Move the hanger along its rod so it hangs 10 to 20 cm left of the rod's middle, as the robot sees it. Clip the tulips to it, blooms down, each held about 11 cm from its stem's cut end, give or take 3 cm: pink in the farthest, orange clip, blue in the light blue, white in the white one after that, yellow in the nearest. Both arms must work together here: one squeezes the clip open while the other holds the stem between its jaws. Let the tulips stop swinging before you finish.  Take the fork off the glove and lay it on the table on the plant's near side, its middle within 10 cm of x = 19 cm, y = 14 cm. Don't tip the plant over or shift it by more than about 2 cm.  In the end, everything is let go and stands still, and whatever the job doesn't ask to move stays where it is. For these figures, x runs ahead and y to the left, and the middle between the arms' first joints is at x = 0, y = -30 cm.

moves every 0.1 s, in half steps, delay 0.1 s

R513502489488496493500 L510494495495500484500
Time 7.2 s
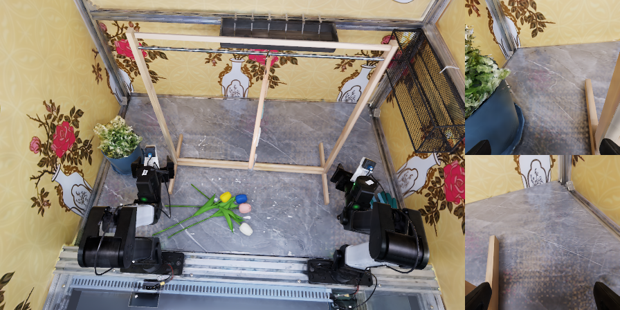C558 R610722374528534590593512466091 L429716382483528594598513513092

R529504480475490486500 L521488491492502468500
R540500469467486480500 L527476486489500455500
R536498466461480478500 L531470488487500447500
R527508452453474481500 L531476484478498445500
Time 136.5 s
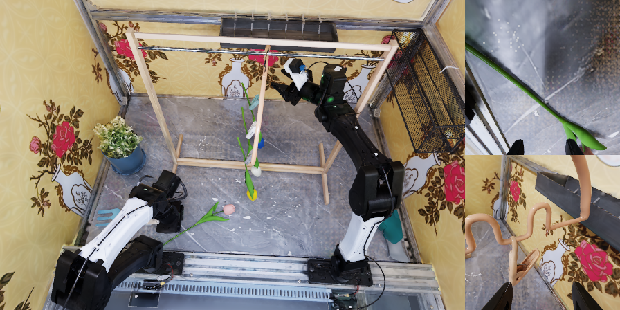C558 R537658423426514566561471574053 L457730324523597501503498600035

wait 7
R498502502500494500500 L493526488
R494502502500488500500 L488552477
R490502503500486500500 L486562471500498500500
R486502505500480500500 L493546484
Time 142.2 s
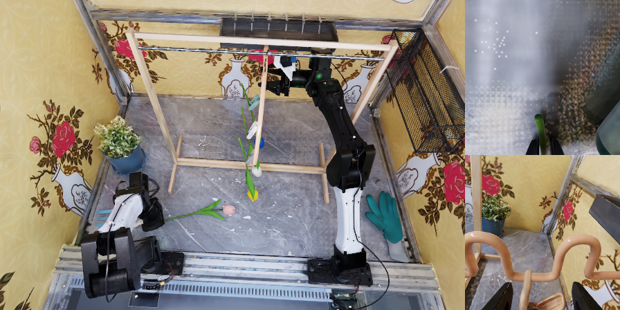C558 R523659425403512521517471594053 L437743331515599508469497595010

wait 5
L500504498
L500506498
L500506498
L500504498
L500504498500500500495
L500502498500500500495
L498502502502500502495
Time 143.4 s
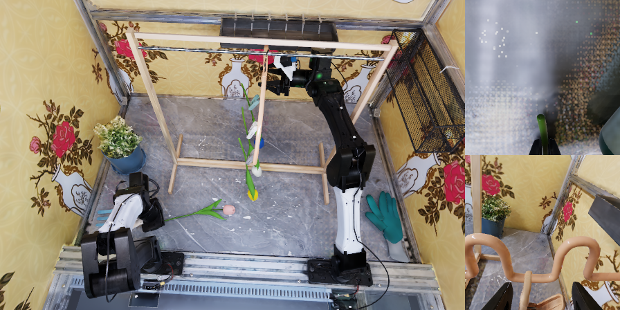C558 R523659425403512521517470594053 L437744331515599507469498595005

L498502504
L498504504
L498504502
L498504502502500502506
L498504504
L498504502
L498504502
L498504504
L498504502
L498504502
L498504504
L498504502
R498502496500500500471 L498474506
R494504494500500500471 L499444508
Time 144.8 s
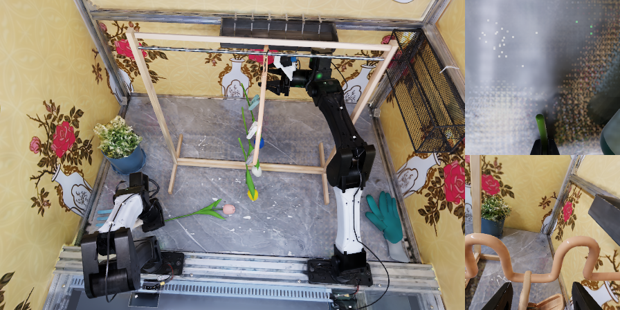C558 R523659425403512521517470594046 L437744330515599507469498595004

R493506492500500500485 L501440508
R493514490494502498466 L512424527512510497500
R497524492492502499472 L527418538518522493500
R498528496492502499484 L537422548523534490500
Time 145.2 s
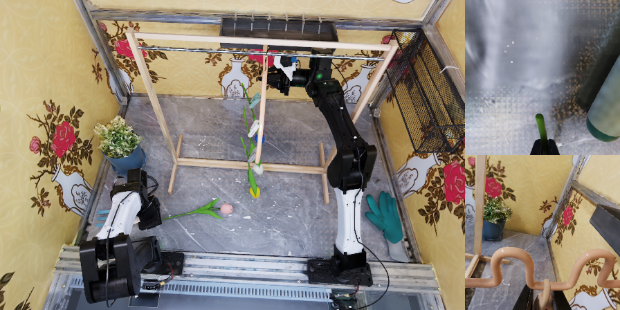C558 R523657424403511520516467593016 L435737330510599505471498596004

R498526500494502498484 L542430555529542490500
R496526502496502498484 L546442553531546490500
R496526502 L548444557533548490500
R496528502496502496490 L550440563537548490500
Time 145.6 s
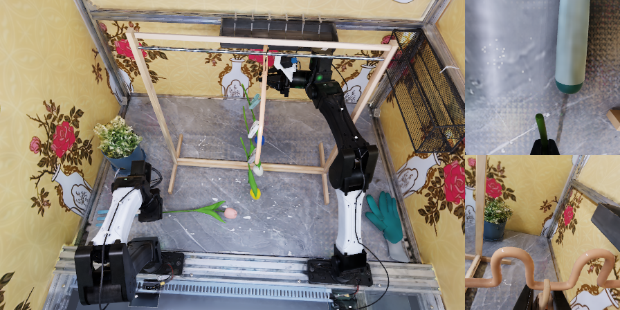C558 R523657423403510520516469594016 L439730335510599511493490599004

R496528502 L550438567539550489500
R498528502496502498490 L555434571541550489500
R498528504496502502490 L557432573543552489500
R496528504 L559428572545552489500
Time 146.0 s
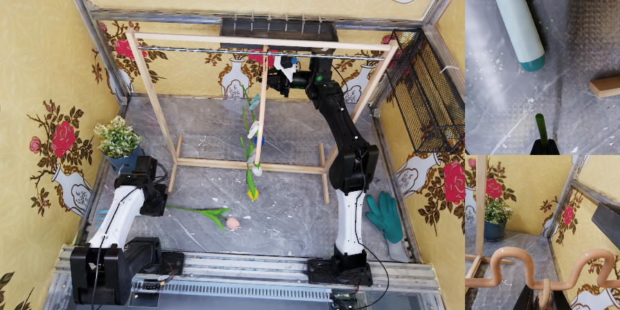C558 R523658423403510520516469594016 L442726340511598517514482597004

R498526506498502506490 L561426572545552489500
R498526506498502506490 L563422570547552489500
R498526506498502506490 L567418572547552489500
R499524508500504506490 L567416570547552489500
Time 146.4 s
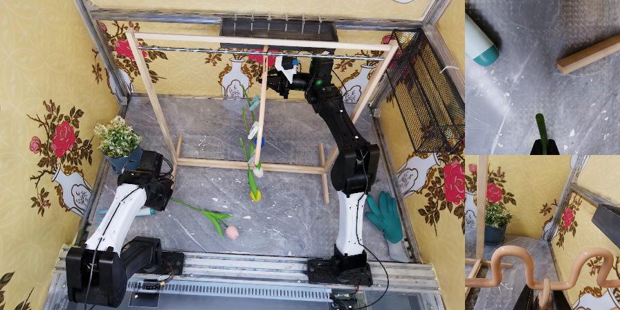C558 R523658422402506520518470594016 L447720346514595527539470587004

R499524508500504506490 L569414570549552489500
R499524508500504506490 L571412570549552489500
R499524508500504506490 L572410567549554489500
R501524508500504506490 L574404567552554491500
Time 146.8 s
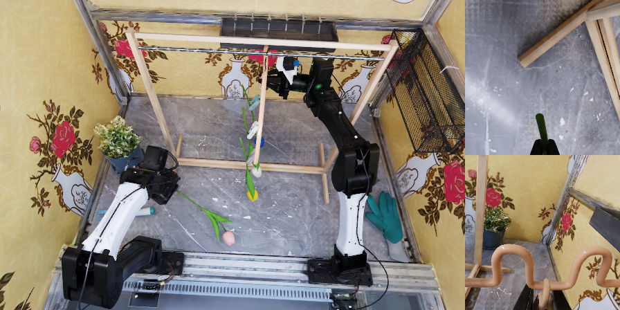C558 R523658422402502521519470593016 L452714352518591537558460571004

R501524508500504506490 L575402569552552491500
R501522508500504506490 L576400567552552491500
R501522508500504506490 L577398569554552491500
R501522508500504506490 L579394569555552490500
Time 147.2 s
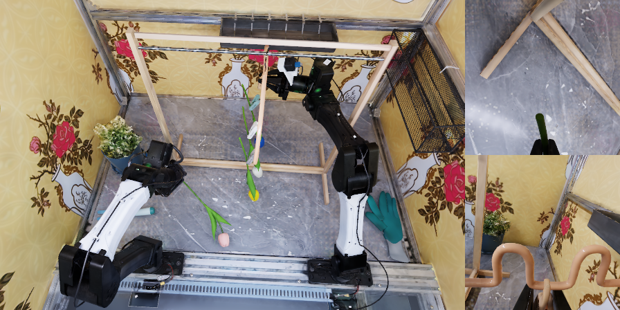C558 R523657422402498521520471593016 L458709358523587544571454553004

R501522508501504508490 L581390569557552490500
R501522508501504508490 L583384571559552490500
R501522508501504508490 L583378573560550492500
R501522508501504508490 L583372577562550492500
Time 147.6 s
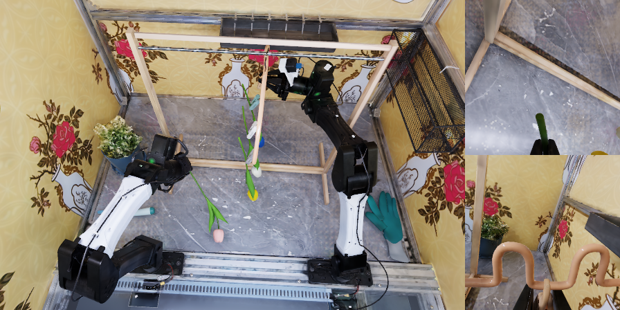C558 R523657422403494522523470593016 L464702365529580553582451530004

R499524508498504504490 L570388560551540489500
R499524508498504506490 L568384560553538487500
R499524508498502506490 L570378564555538486500
R499524508498502506490 L577366575561540488500
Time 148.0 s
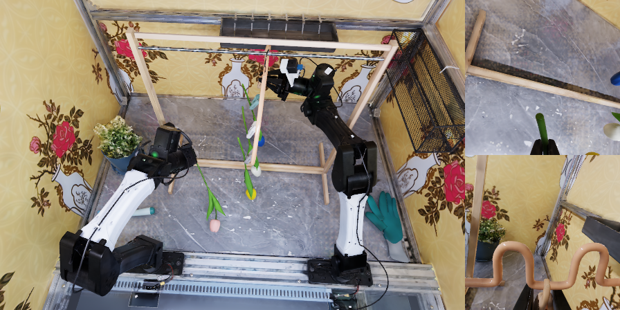C558 R523656422403490523525469592016 L468695372534573560587451510004

R499526508496502504490 L568378560553534487500
R497532512492502505490 L559390542547530485500
R497536514492502505490 L559384544549530483500
R497534514492504507490 L566370560555532482500
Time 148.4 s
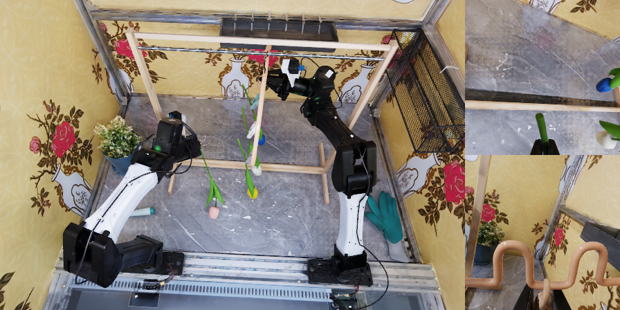C558 R523655422403487522525467591016 L473689380538564566588453495004

R499534512492504505490 L561378552549530483500
R497528510494502502490 L557380544547528483500
R497526510 L557372546551528483500
R497526510494502502490 L564360560557530482500
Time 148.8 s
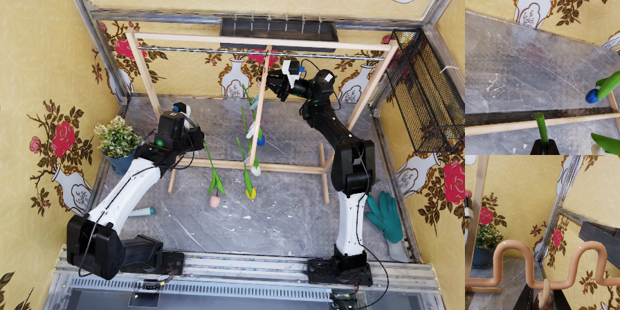C558 R523656422404484523527469591016 L476684386542558570588455485004

R499526510 L557370550551528481500
R499526508494502502490 L555372543551528481500
R501524508 L557368546555528482500
R500520506 L562358562561530482500
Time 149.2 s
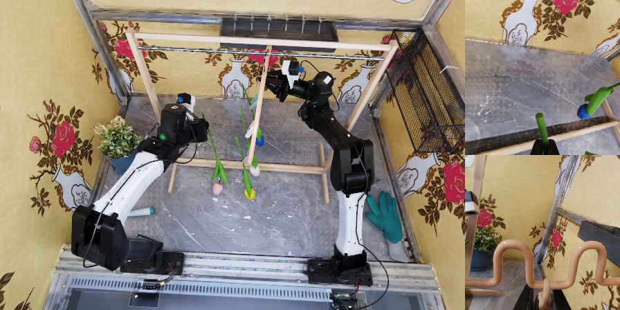C558 R523656423405483524528471591016 L480679393546549574586456475004

R500518506 L555368551555528482500
R500520506 L549372539553528483500
R500518504 L551370545557528482500
R500518504 L558364562563532482500
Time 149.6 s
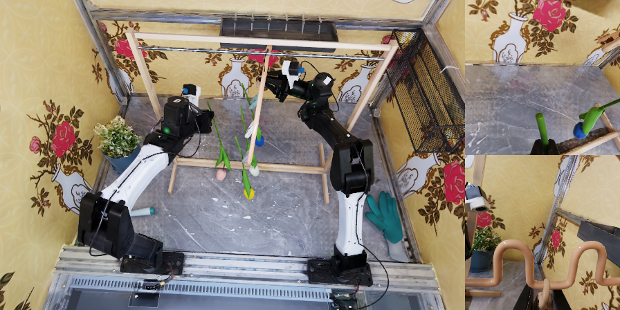C558 R523656423405482524529471591016 L484674402551538577584460464004

R500518504 L558370562561532482500
R500518504 L562374560563534482500
R498516504 L566372562569536480500
R500516502 L560372554569534480500
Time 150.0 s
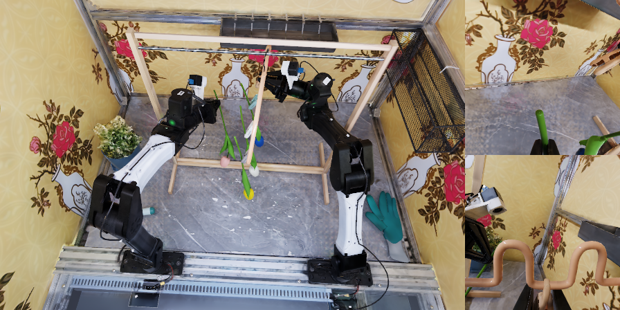C558 R522656423405482524529471591016 L489672412557528577580462454004

R500516504 L565380548567540476500
R500516504 L569378538564546472500
R500516504 L562374522560542474500
R500516504 L561378510556546472500
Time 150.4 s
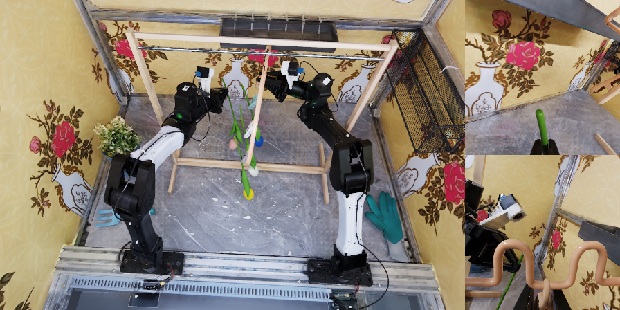C558 R522656422405482524529471591016 L496671424566512574573465441004

R500516504 L556382498552548471500
R500516504 L552384497548546471500
R500516504 L547398489544548473500
R500516504 L543404479540550475500
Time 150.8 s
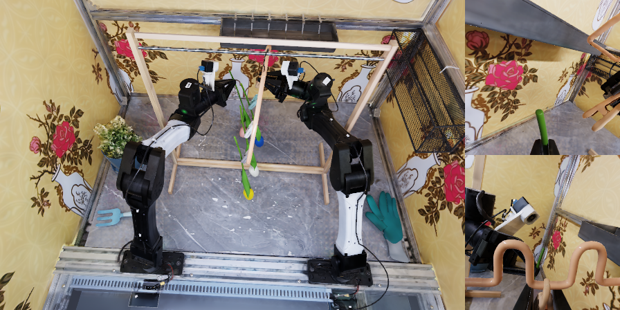C558 R522656422405482524529471591016 L503667431576496565560466428004

R500516504 L539404475540548475500
R500516504 L530412468537542482500
R500516504 L528416464537544482500
R500516504 L530418462537550482500
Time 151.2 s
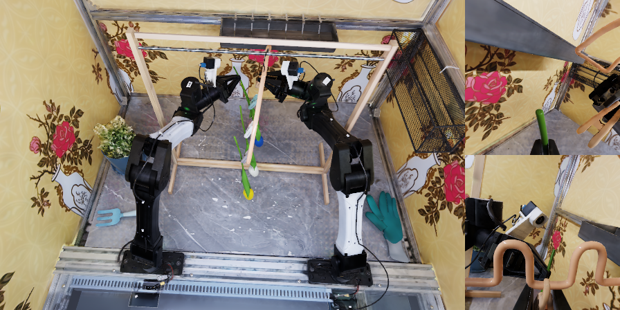C558 R522656422405482524529471591016 L506665433582487556549465420004

R500516504 L526422462537550484500
R500516504 L525432456537554486500
R500516504 L523434448539560487500
R500516502 L519436447535550490500
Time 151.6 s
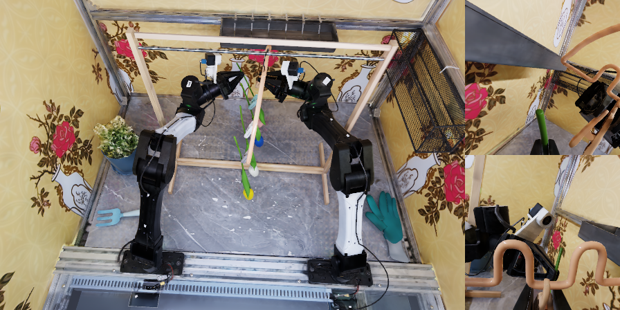C558 R522656422405482524529471591016 L510662434589475538530468410004

R500516504 L512444443532538496500
R500516504 L506450443526528500500
R500516504 L505450450526522500500
R500516504 L503452456526518500500
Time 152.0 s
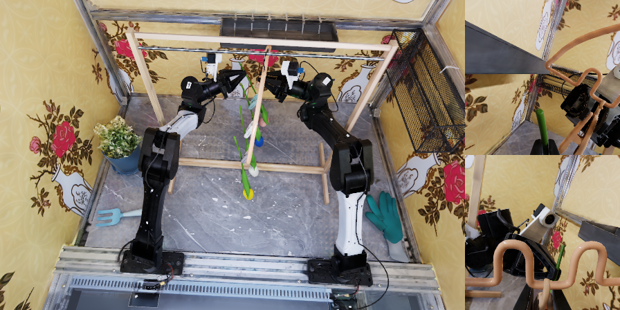C558 R522656422405482524529471591016 L511660433591471529520470407004

R500516504 L503456460524516500500
R500516502 L502462466522514501500
R500516504 L502478474516510503500
R500516504 L501490484510506503500
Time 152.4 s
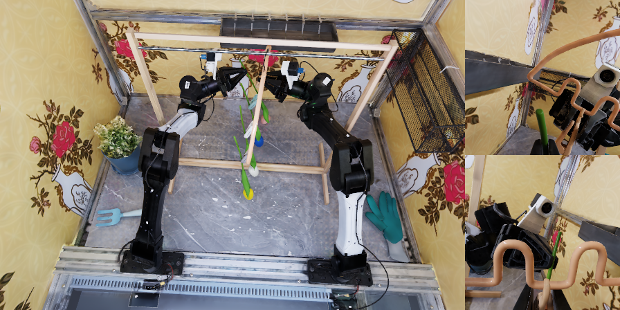C558 R522656422405482524529471591016 L511655429592468522515477404004

R500516504 L501502492
R500516504
R500516504
R500516504
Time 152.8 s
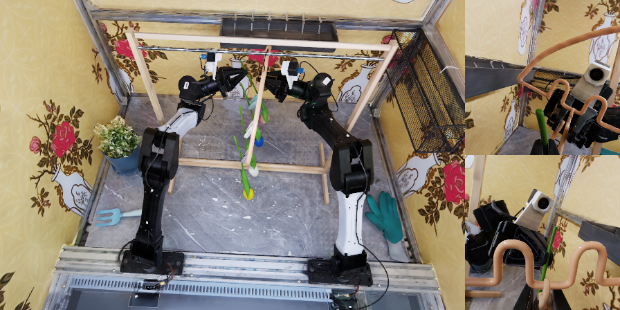C558 R522656422405482524529471591016 L511654427593469519513480403004

R500516504
R500516504 L500496502
R500516504 L502490502
R500516504 L508486499497492492500
R500516504 L516480497499484486500
R500516504 L514480497499484486500
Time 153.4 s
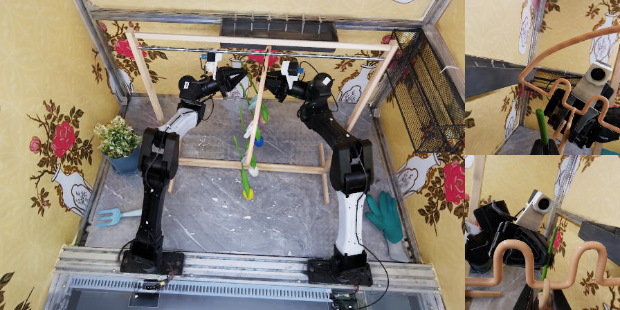C558 R522656422405482524529471591016 L511655428593468520514479403004

R500516504 L512474493501488490500
R500516504 L505458488507492492500
R500516504 L499458488508494493500
R500516504 L499460486508496493500
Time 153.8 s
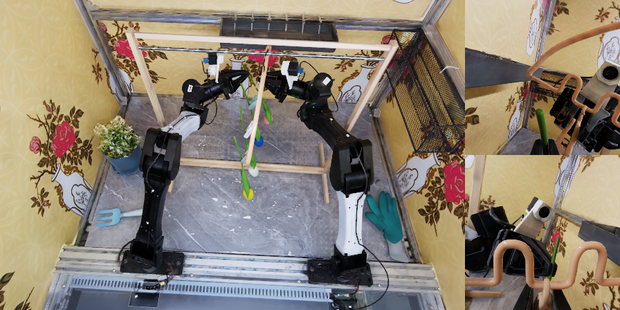C558 R522656422405482524529471591016 L513657429591467526518476405004

R500516504 L499464486508496495500
R500516504 L501468486506498496500
R500516504 L501478490
R500516504 L504494496
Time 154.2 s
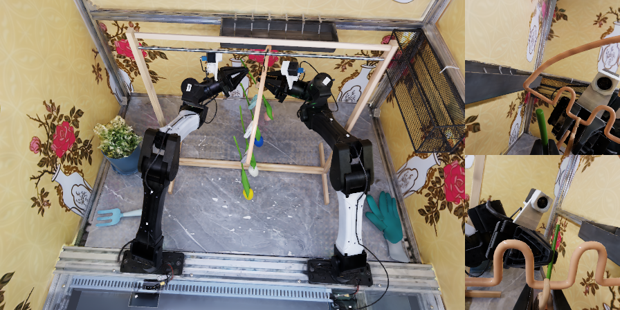C558 R522657422405482524529471591016 L512652428589464526519479404004

R500516504 L504506502
R500516504 L502510504
R500516504 L500510504
R500516504 L500510504
R500516504 L500510504
R500516504 L502510504
R500516504 L500510504
R500516504 L500508504
R500516504 L500508502
R503514508498498498538 L500508502
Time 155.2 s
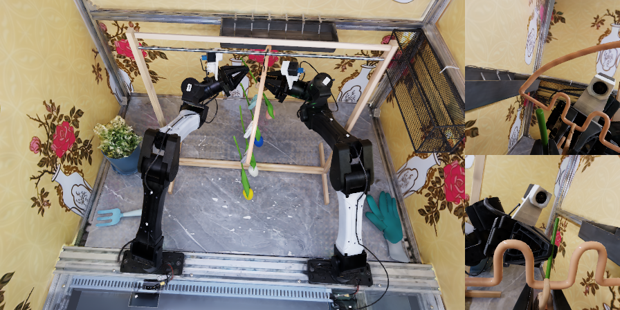C558 R522657422405482524529471591016 L513651427589463526519479404004

R503512512498498498538 L500508502
R505508514498498498528 L500506502
R504468502 L498502506
R507426488514498503500 L498504506
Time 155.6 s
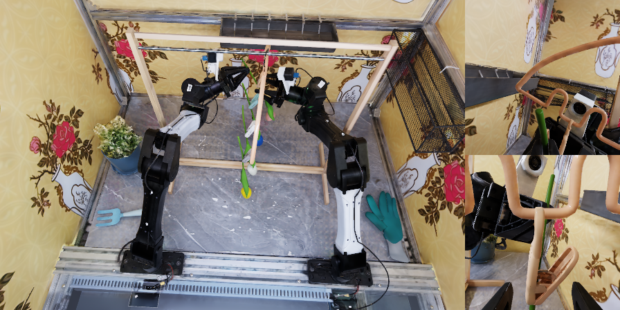C558 R522669427404487526528478593053 L513652427590463525518479404004

R507408484520498505500 L498504504
R507412482518498505500 L500504504
R509416481518498505500 L500504504
R509418481516500505500 L502504502
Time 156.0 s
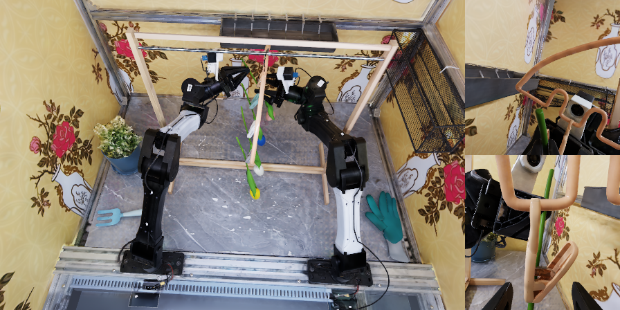C558 R522669427404487525527478594053 L513652427589463526519479404004

R509420481516500505500 L500504502
R509424483516500505500 L500504502
R507432484514500503500 L500504502
R505442482510500503500 L502504502
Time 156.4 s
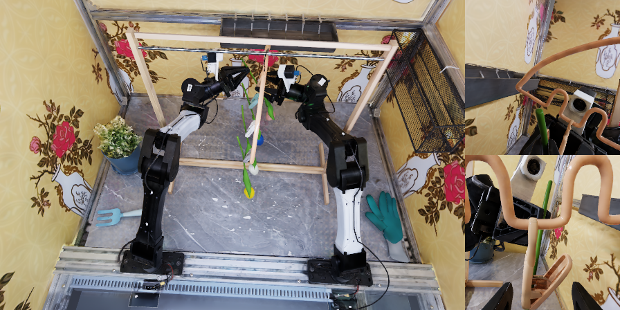C558 R523664427404485525528474593053 L513652427589463526519479404004

R503456484508500503500 L502504502
R499478490
hold
R498514504
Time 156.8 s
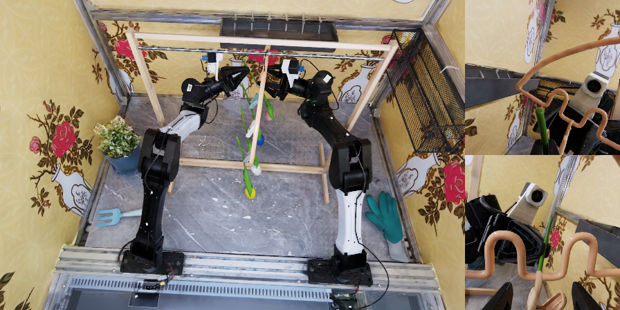C558 R523657425404483524528470591053 L513652427589463526519479404004

R498516506
R498516506
R498516506
R498516506
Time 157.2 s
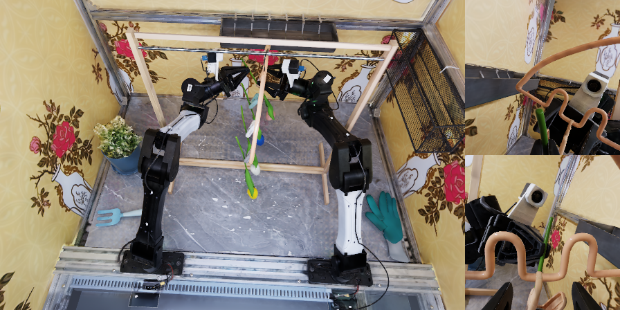C558 R523657425404483524528470591053 L513652427589463526519479404004

R498516506
R498514506
R498514504
R498514504
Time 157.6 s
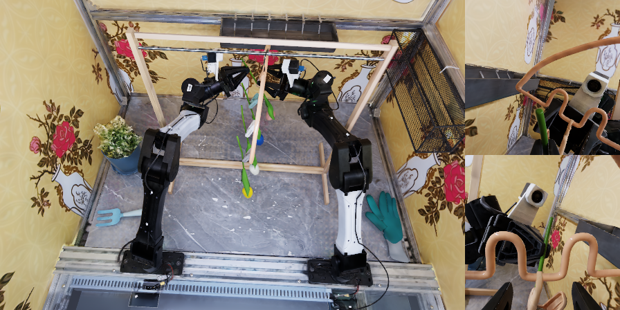C558 R523657425404483524528470591053 L513652427589463526519479404004

R498514504
R498512504
R498510504
R500508504
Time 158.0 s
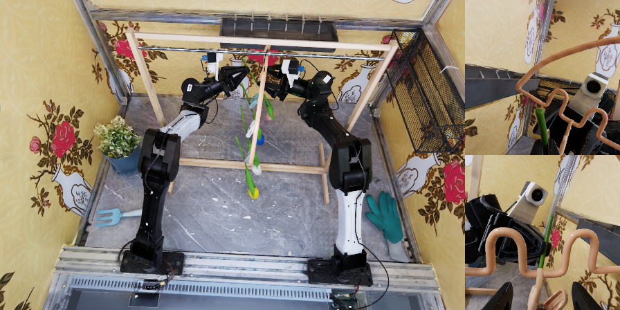C558 R523657425404483524528471591053 L513652427589463526519479404004

R500506504
R500504502
hold
hold
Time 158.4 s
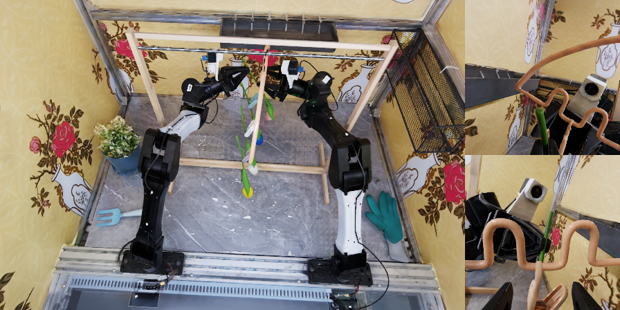C558 R523659425404483524528472592053 L513652427589463526519479404004

hold
hold
hold
hold
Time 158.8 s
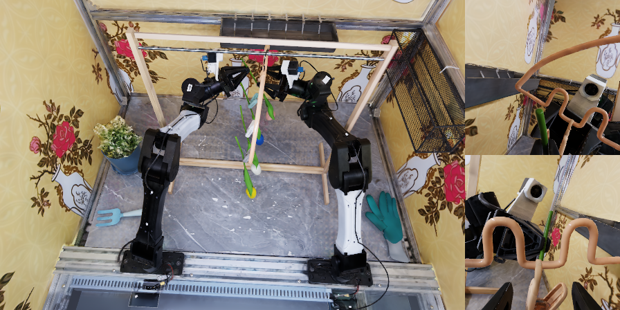C558 R523659425404483524528472592053 L513652427589463526519479404004

hold
hold
hold
hold
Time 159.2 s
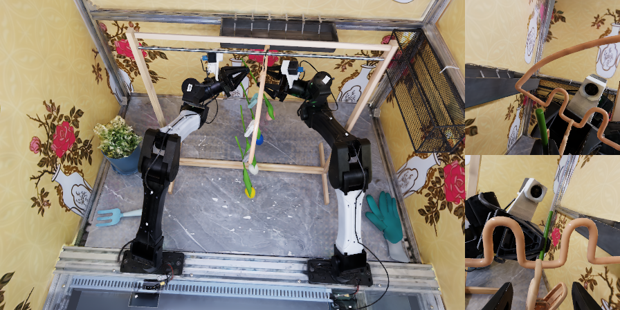C558 R523659425404483524528472592053 L513652427589463526519479404004

hold
hold
hold
hold
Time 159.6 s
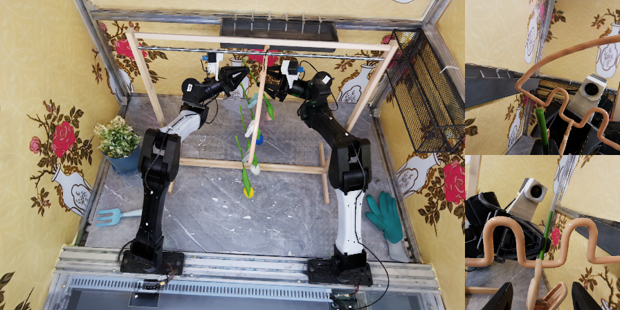C558 R523659425404483524528472592053 L513652427589463526519479404004

hold
hold
hold
hold
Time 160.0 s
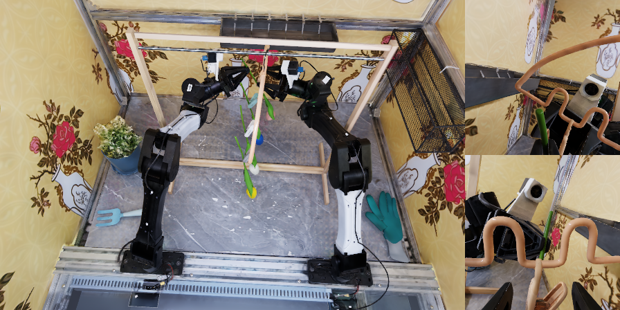C558 R523659425404483524528472592053 L513652427589463526519479404004

hold
hold
hold
hold
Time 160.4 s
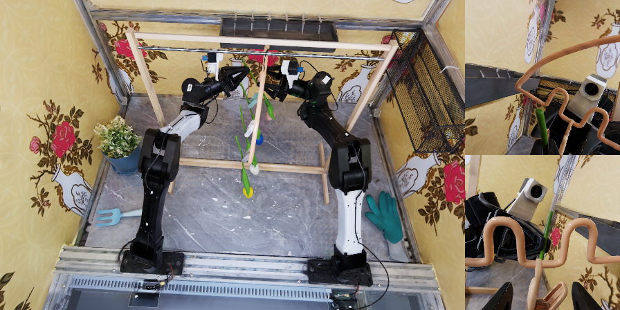C558 R523659425404483524528471592053 L513652427589463526519479404004

hold
hold
hold
hold
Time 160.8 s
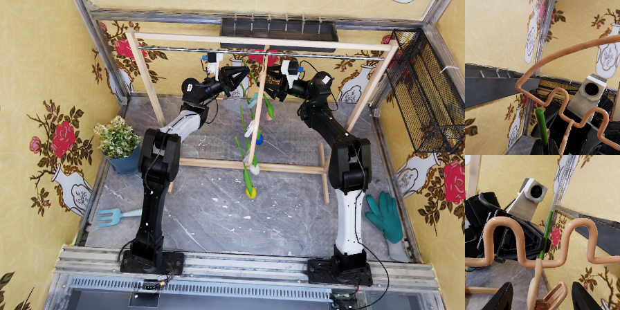C558 R523659425404483524528471592053 L513652427589463526519479404004

hold
hold
hold
hold
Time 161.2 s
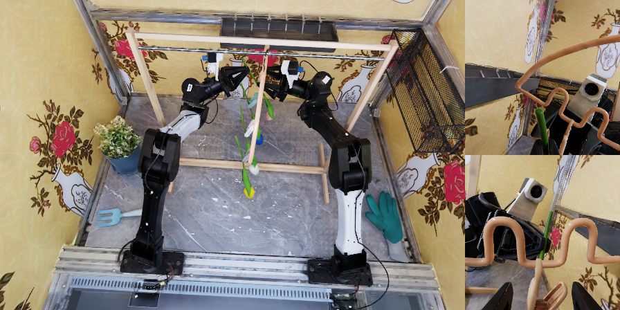C558 R523659425404483524528471592053 L513652427589463526519479404004

hold
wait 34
R516504499498514494500 L500500500500500500514
R532508498493528488500 L500500500500500500507
R544506495491542483500 L498496498502500500518
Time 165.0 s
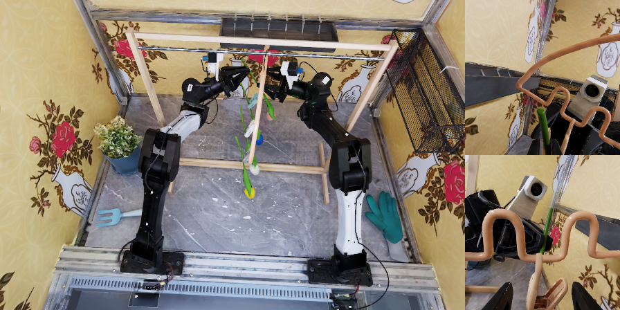C558 R524661425405485527530473592053 L513653428590464526519478404011

R554486495497548480500 L498484494504500498512
R553484487495550480500 L471490482504498496510
R547500481487548479500 L444500474500498496500
R533512488485536485500 L446492473
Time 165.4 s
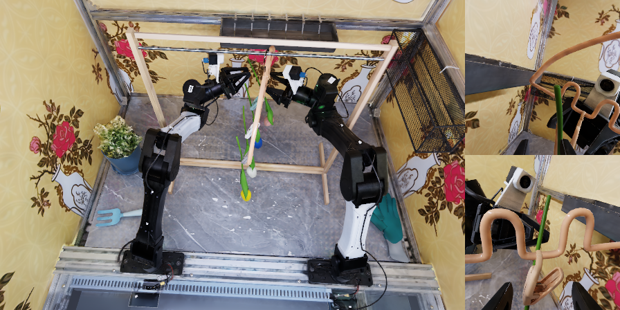C558 R530661422412495547547474585053 L513658428590466528520475405027

R524518470479534483500 L448444467497492488510
R521520449473534482500 L459402457493488480510
R521508422471530482500 L471390452488484477512
R520484411479524483500 L477394459486482477507
